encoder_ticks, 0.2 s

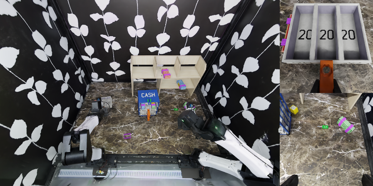R joints 50 52 65 -77 37 37, 188 -237 246, 67 -13 -73, -1 -99 17, 93. L joints 6 78 37 -8 -2 -2, 343 352 74, 65 11 -75, 18 -98 0, 16. Camera -134 55 883, 64 0 -77, 1 -100 1
2621,2640,2785,1168,2466,2473,93,2122,2931,2470,1953,2027,2024,16

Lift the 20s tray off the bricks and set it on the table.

2621,2640,2785,1168,2466,2473,93,2002,2894,2480,1918,1882,1870,0
